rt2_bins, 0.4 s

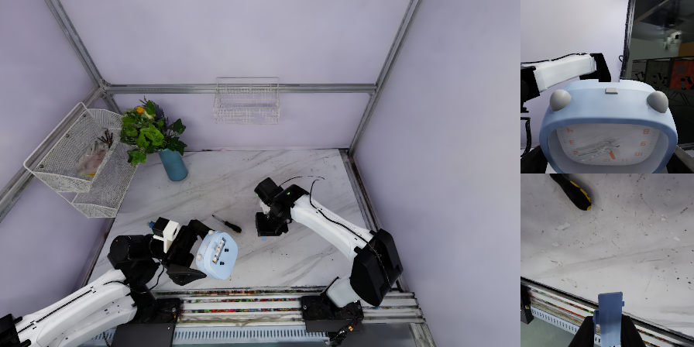R 208 -80 155, 1 32 -95, 12 -94 -32, 19. L 63 53 368, -24 -93 29, -96 28 9, 90. Camera -119 -59 882, 63 -2 -77, -2 -100 0

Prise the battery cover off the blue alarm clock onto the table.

0 143 120 96 109 130 140 211 128 128 128 128 128 128 60
